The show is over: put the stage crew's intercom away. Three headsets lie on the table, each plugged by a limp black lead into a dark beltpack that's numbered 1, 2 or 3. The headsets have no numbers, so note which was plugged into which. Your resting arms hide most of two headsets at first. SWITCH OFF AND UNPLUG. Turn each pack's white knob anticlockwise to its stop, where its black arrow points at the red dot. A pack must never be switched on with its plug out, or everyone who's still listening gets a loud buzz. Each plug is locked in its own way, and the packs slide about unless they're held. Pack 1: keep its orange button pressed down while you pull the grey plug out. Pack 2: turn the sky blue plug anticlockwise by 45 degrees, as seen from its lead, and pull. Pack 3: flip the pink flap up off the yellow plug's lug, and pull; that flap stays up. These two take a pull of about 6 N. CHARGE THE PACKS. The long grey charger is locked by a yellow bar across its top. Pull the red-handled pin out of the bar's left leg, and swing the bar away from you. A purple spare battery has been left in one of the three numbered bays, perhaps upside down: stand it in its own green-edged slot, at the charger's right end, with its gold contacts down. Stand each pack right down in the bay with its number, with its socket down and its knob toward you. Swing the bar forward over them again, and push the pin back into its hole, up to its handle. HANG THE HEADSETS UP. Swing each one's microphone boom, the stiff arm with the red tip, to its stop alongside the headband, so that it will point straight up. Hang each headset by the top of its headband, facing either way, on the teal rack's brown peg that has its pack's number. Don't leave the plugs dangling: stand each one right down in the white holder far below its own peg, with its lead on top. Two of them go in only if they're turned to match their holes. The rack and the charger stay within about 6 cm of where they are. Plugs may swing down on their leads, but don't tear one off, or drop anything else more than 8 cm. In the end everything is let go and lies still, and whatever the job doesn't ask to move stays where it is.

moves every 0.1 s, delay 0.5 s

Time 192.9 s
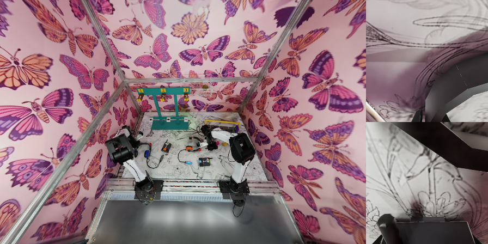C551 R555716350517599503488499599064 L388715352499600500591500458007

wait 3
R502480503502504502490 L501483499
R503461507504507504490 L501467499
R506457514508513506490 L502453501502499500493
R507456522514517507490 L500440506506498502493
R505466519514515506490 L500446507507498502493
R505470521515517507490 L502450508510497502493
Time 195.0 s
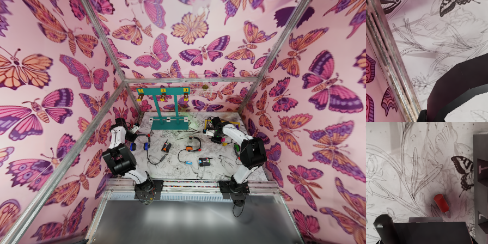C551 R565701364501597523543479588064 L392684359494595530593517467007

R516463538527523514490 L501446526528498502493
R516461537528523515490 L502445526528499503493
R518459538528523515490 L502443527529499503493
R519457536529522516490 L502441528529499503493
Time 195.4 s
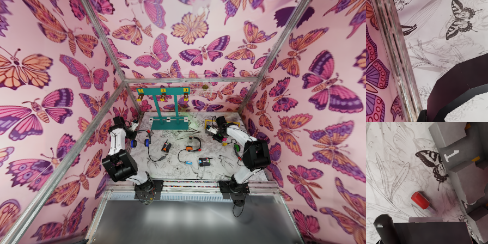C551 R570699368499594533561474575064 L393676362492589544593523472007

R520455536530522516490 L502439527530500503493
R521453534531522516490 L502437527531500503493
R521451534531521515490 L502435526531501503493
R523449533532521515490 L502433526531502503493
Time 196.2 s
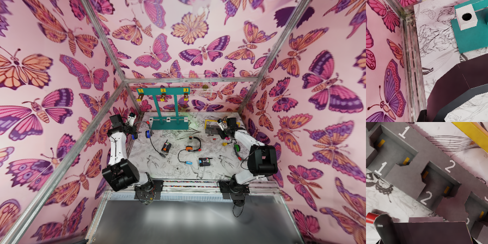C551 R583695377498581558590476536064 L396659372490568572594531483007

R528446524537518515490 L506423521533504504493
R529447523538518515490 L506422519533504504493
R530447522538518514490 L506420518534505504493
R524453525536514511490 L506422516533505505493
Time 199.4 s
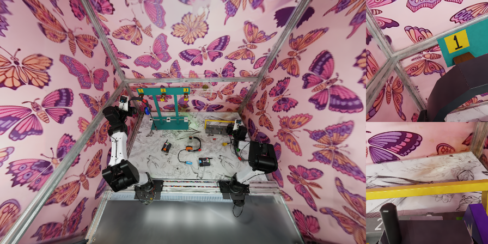C551 R605691389512537592598507484064 L402614390503500600592540497007

R500497501
R500497501
R500497501 L499503500
R500497501 L499504501
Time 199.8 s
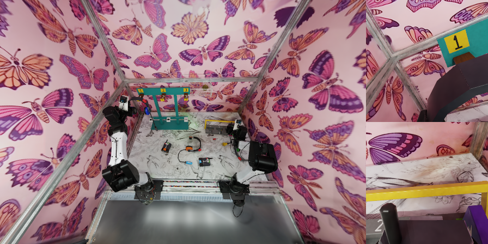C551 R605691389512536592599507484064 L402614390503500600592540498007

R500497501 L499503501
R500498500 L500503501
L500503501
L500503501
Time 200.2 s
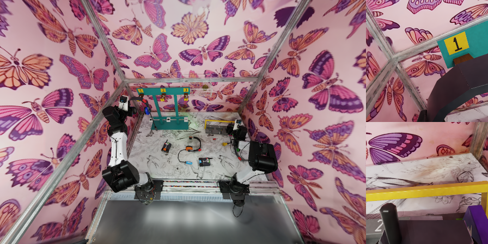C551 R605691389512536592599507484064 L402613389503499600591541498007

L499502501
L499502501
L499502501
L498500513500499500493
L496499524
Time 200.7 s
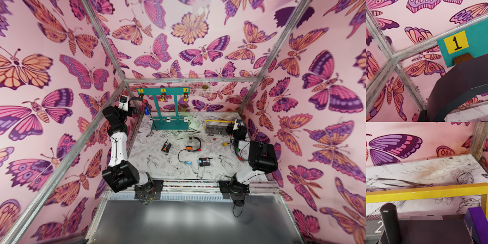C551 R605690389512536593599507484064 L402614389503500600591540498007

L496499537
L496500543
R498504509 L496501543501498500493
R497507517501499499490 L496499539502497501493
R497508517 L496497528503497501493
R497515513 L497502519503497501493
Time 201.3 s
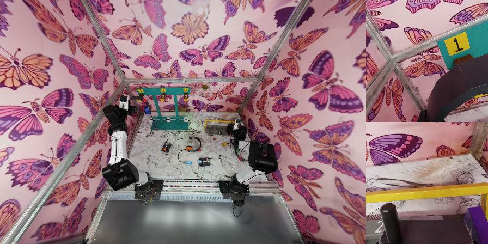C551 R605690389512536593599507484064 L402614394504500600591540497007

R498518506 L497505512504498501493
R499516506 L498507510504499501493
R499512505 L498509509503499501493
R499510504 L498515508
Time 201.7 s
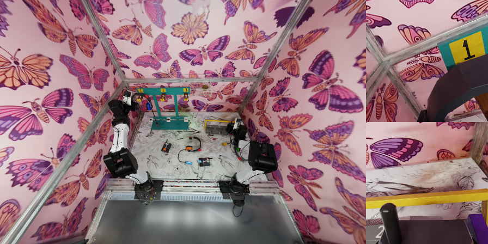C551 R605689392512534593599507485064 L402617406503503600592540496007

R499509504 L499517508
R499510504 L499517507
R498512503 L499516507
R498512503 L499515506
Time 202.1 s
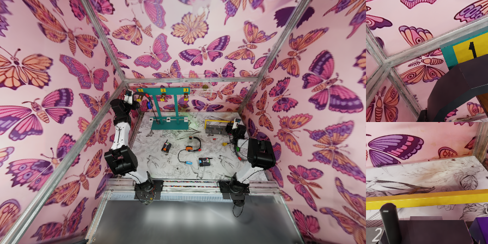C551 R605693393511535593599507485064 L402617408503500600591541498007

R498511503 L499515506
R498511503 L499514506
R498511502 L499510506
R499511502 L499507506
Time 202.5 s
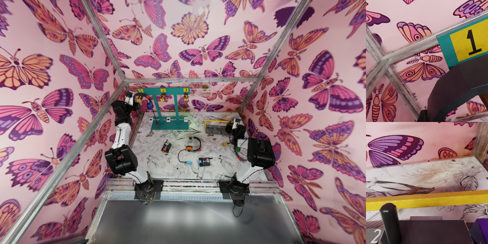C551 R605693393511535593599507485064 L402620408502500600591541498007

R498510502 L499507506
R499509501 L499508506
R499505501 L499508506
R500502500 L499508505
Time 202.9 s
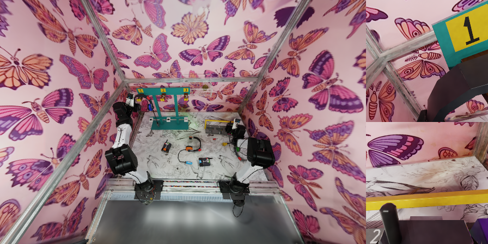C551 R605693394511534593599507485064 L401623408502500600591541498007

R500502500 L499505503
R500502500
R500502499
hold
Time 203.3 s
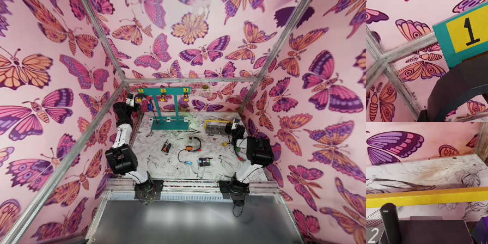C551 R605695394511535593599506486064 L401623409502499600591541498007

R500502499
hold
R500502499
hold
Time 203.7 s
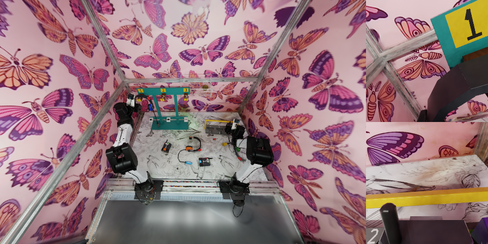C551 R605695394512534593599506485064 L401624410502499600591541499007

R500502499
L500501500500500500519
L500501500500500500519
L500502500500500500515
L500506500
L500507500
L500507500497500499500
L500505500
L500505500
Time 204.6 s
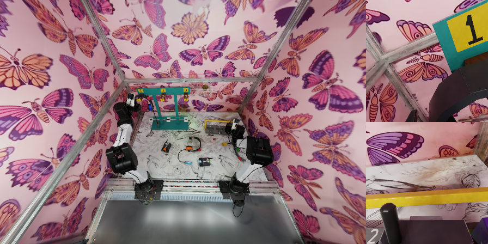C551 R605695394512534593599506485064 L401622410502497600591542500024

L500504500
L500503500
L500503485
L501502470499500499500
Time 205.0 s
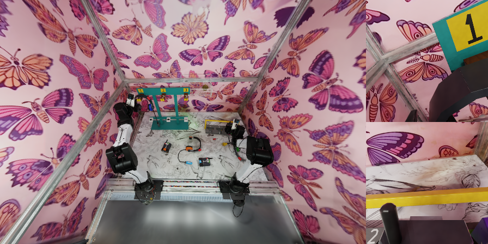C551 R605695394512534593599506485064 L401623410502497600591541500024

L501500456499500499500
L502487462
L508493467500501498500
L517508473495502495500
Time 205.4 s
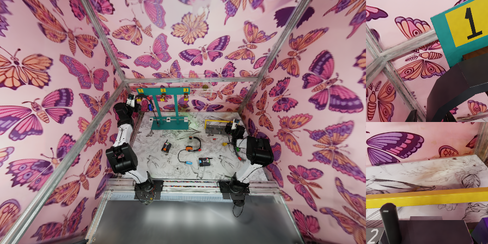C551 R605695394512534593599506485064 L402627409502501600592540498024

L522524471490502491500
L515517478492501493500
L518516480492501493500
L519520481491501493500
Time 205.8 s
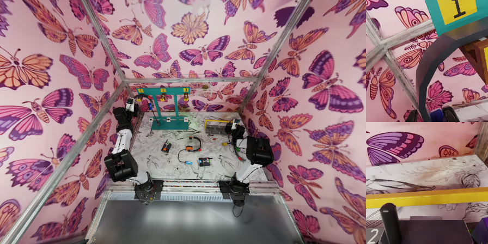C551 R605695394512534593599506485064 L402626399500502600592539500024

L523529477488500491500
L517520482491500493500
L516519482491499494500
L517522481489499493500
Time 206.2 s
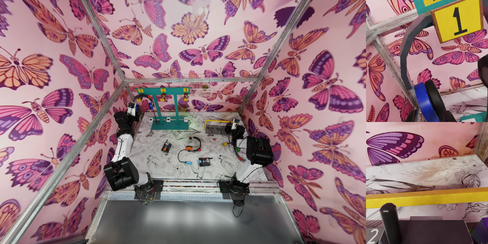C551 R605695394512534593599506485064 L407634392502512599594532495024

L522529477487500492500
L516521481490499494500
L515522481489499495500
L517525480488499495500
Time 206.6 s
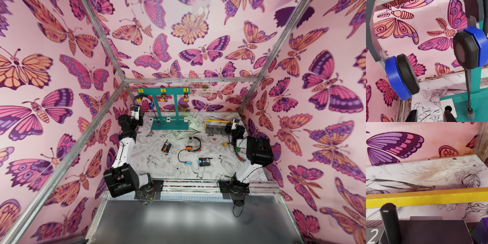C551 R605695394512534593599506485064 L413642386504523597596525490024

L522530477486500494500
L516523480490500495500
L515523480489500496500
L517525480488500496500
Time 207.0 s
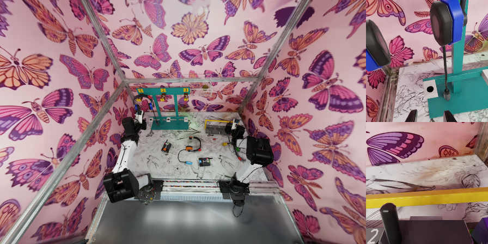C551 R605695394512534593599506485064 L419650381506535593598517487024

L522529477486501496500
L516523481489500497500
L515524480489500498500
L516525479488500498500
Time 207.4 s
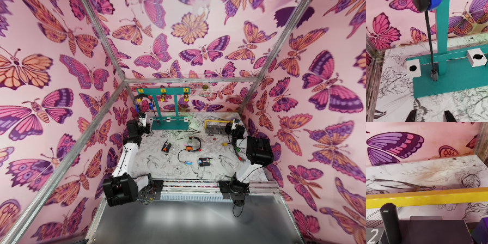C551 R605695394512534593599506485064 L425659375509547588598511485024

L521529476487502498500
L515522481490501499500
R502501501 L515523480489501500500
R505501502 L516524480488501500500
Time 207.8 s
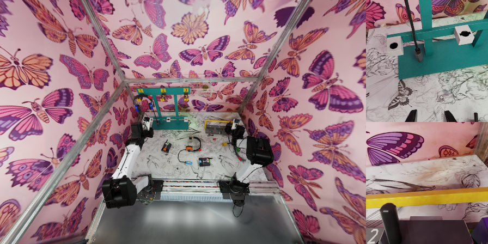C551 R605695394512534593599506485064 L431668369512558580598506482024

R507501503 L521529477486502500500
R506501503 L514524481489501500500
R507501505 L514526481488502502500
R508501506 L515529480487503503500
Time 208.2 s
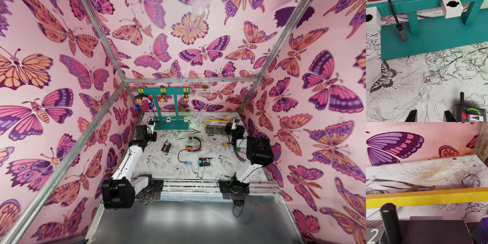C551 R605695394512534593599506485064 L438677363514568572598502478024

R509501507 L519533478486504503500
R508501506 L514529481488502503500
R507501506 L510524483490502503500
R506501505 L508519487492501503500
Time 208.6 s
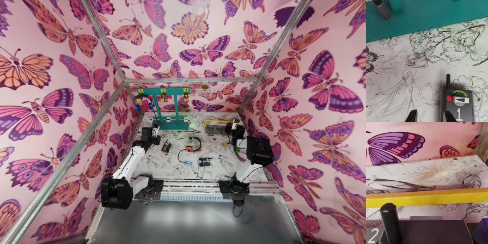C551 R605695394510534594599507487064 L444684357516576563597500474024

R506501506 L508517487492502503500
R506501505 L507516489493501503500
R506501505 L505514490494501503500
R505501505 L503512491495501502500
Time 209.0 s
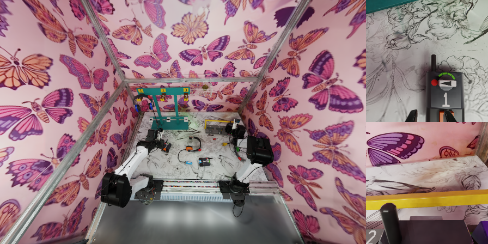C551 R606695395510534594599507487064 L450693351517584552595500469024

R505502505 L502510492495501502500
R505502504 L502510492496501502500
R503501502 L503510492496501502500
R503501501 L503510492496501502500
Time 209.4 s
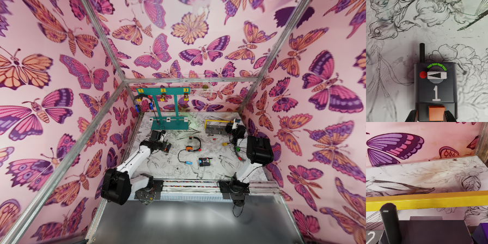C551 R606695395510534594599507487064 L453697348516587546594501466024

R503500500 L501507495497500501500
R503500500 L499505496
R502500500 L498503497
R502500500 L498503497
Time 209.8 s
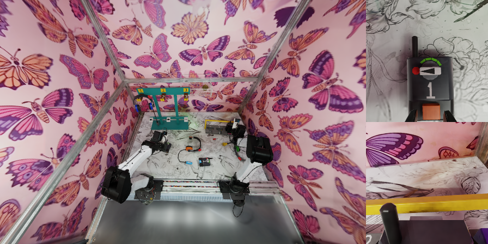C551 R607696397510534593599507487064 L455700346515589543593501464024

R502500500 L498503497
R502500500 L498503497
R502500500 L498502498
R502500499 L499501499
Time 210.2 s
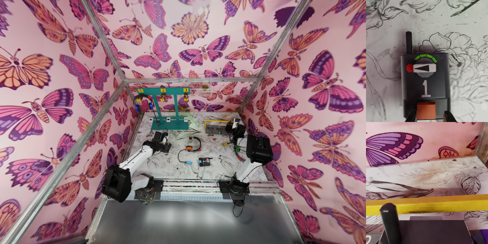C551 R607696397510534593599507487064 L456701346515590542593501464024

R502500499
hold
hold
hold
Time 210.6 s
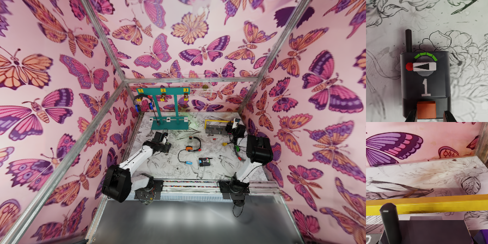C551 R607696397510534593599507487064 L455701345515590541593501464024

hold
hold
hold
hold
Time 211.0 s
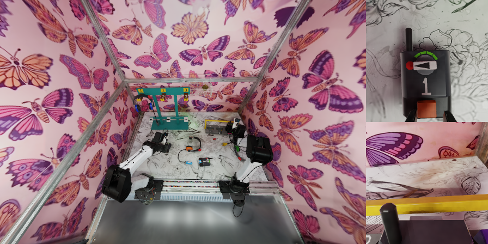C551 R607696397510535593599507487064 L455701345515590541593501464024

hold
hold
hold
hold
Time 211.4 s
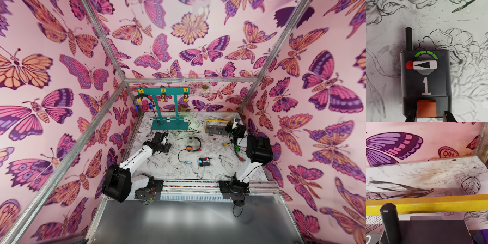C551 R607696397510534593599507487064 L455701345515590540593501464024

hold
hold
hold
hold
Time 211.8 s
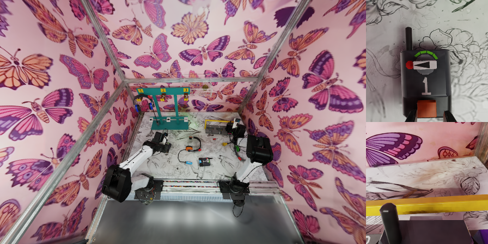C551 R607696397510534593599507487064 L455702345515590540593501464024

hold
hold
hold
R497502499501500499490 L500499500500500500540
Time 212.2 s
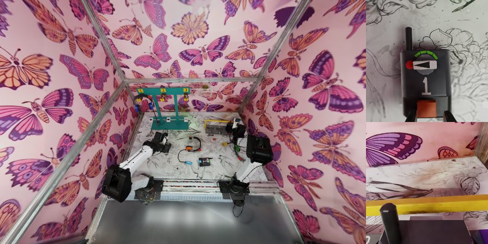C551 R607696397510534593599507487064 L455702345515590540593501464024

R494504497502500497490 L500500500500500500540
R493506495504500496490 L500499500500500500540
R491509493505500495490 L500499500500500500522
R491511493506500495490 L500499500500500500512
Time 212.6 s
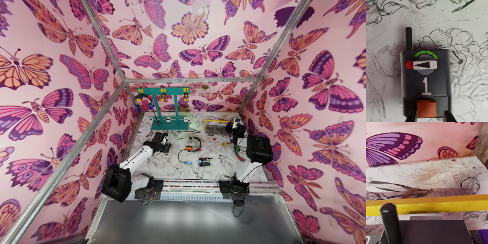C551 R607696397510534593599507487064 L455702345515590540593501464024

R490512493505499495490
R490515493504499496490
R491517493503499498490
R491519494501498499490
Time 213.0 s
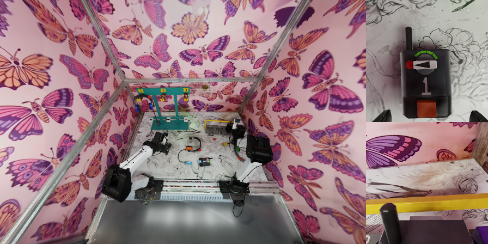C551 R607695396512530595599504486064 L455702345514590540593501464083

R491522495500498500490
R492524496497497501490
R493526496494496501490
R491529496492498502490
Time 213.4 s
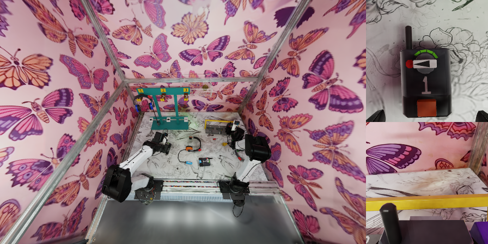C551 R606695394515519597599501485064 L455702345514591540593501464084

R490530496491500502490
R492529497491499502490 L501510507500499500500
R492529498491498502490 L501519511499498500500
R492528498491497502490 L501525514499497500500
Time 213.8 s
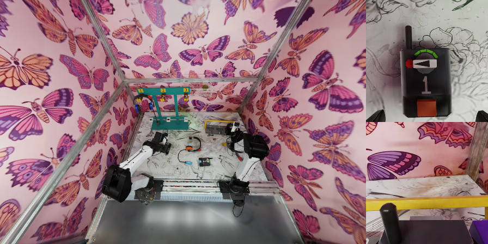C551 R606695394515513598599500484064 L455702345514591540593501464084

R493528498491497502490 L502524514501497499500
R493528498491496502490 L501516511502498499500
R493527499491496502490 L501514508
R493526499491496502490 L500513507
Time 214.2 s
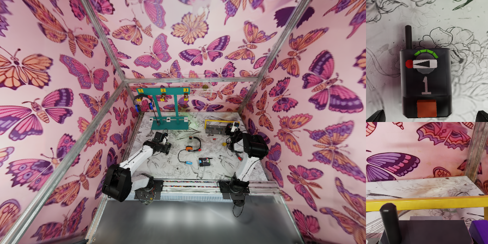C551 R606695394517512598599500483064 L455705346513592538594501465084

R493525500492496502490 L500515506
R493524500492496502490 L499515504
R493524501492496502490 L499514503
R493523501492497502490 L499513503
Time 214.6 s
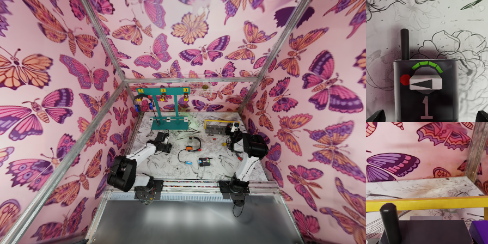C551 R606695394517511598599500483064 L456709349513591538594501466084

R493522501493497502490 L499514503
R493522502493497502490 L499512501
R493522501493497502490 L498509500
R493522501492497502490 L498506499
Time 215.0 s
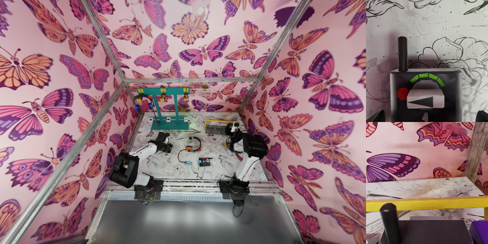C551 R606695394517511598599500483064 L457712350513591539594501466084

R493522501492497502490 L498506498
R493522501492497502490 L497506498
R493522501492497502490 L497507497
R493520500493497501490 L498506498
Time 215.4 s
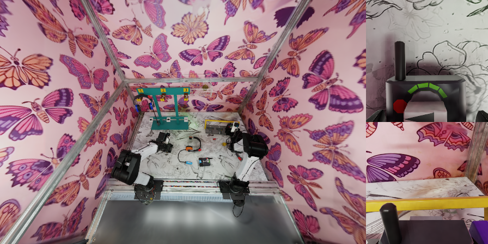C551 R606695394517511598599500483064 L457714352514591539594501466084

R493520499493497501490 L499504498
R494520498493497502490
R494519498493497502490
R494519498493497502490
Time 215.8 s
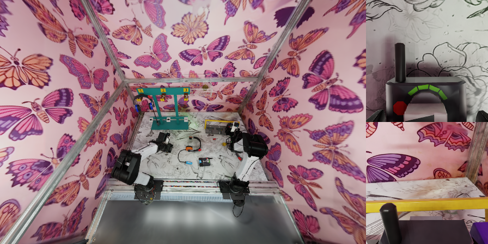C551 R606695394516511598599500484064 L457715352514591539594501466084

R494520497493498502490
R494520497493498502490
R494519497493498502490
R494520497493498502490
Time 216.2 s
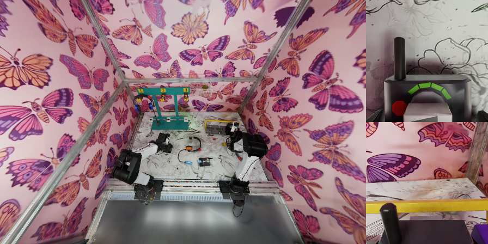C551 R606695395516511598599499484064 L457716351513591539594501466084

R494520497493498502490
R494519497493498502490 L500499500500499500465
R494519497493498502490 L500500500500499500465
R494520497493498502490 L500500500500500500481
R494520497493498502490 L501500500500500500486
R494519497493498502490 L501500500500500500486
R494519497493498502490 L501500500500500500486
R494519497493498502490
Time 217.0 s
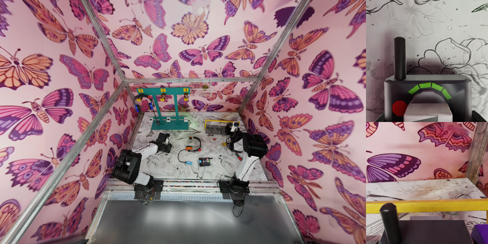C551 R606695395516511598599499484064 L457716351513591539594501467064

R494519497493498502490
R494519497493498502490
R494519497493498502490
R494519497493498502490 L503485499500501500490
R494519497493498502490 L505470499500502500490
R494519497493498502490 L507456499500503500490
R494519497493498502490 L509456504502503499490
R494519497493498502490 L514455504503505499490
R494519497493498502490 L518458500501506499490
R494519497493498502490 L522454498501508500490
